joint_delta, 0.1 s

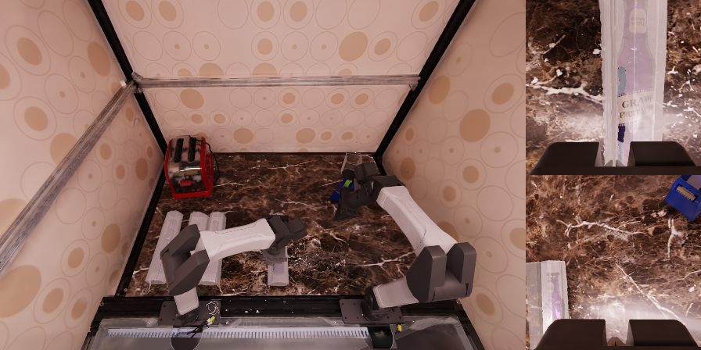R joints 6 85 72 -59 -19 14, 271 -212 147, 26 35 -90, -4 -93 -37, 0. L joints -63 101 74 -60 -11 -60, 137 25 69, 19 3 -98, -4 -100 -3, 3. Camera -125 62 876, 64 -1 -77, -1 -100 0

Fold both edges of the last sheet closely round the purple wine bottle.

R500507501499501501501 L488520543498472480497
